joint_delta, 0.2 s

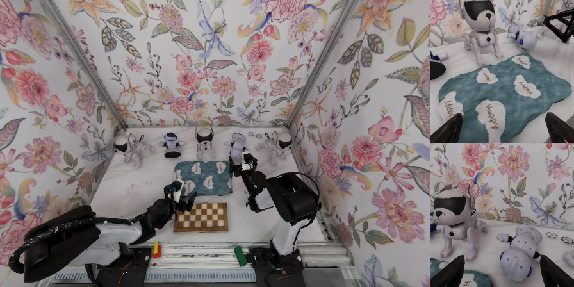R joints 18 108 24 85 1 0, 408 -177 138, 96 28 3, 28 -96 -1, 89. L joints -52 84 11 54 -23 -8, 257 77 95, 84 -45 -29, -47 -88 0, 96. Camera -52 -59 796, 64 0 -77, 0 -100 0

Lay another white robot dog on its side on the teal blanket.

R633573574462688502501 L500500500500500500501
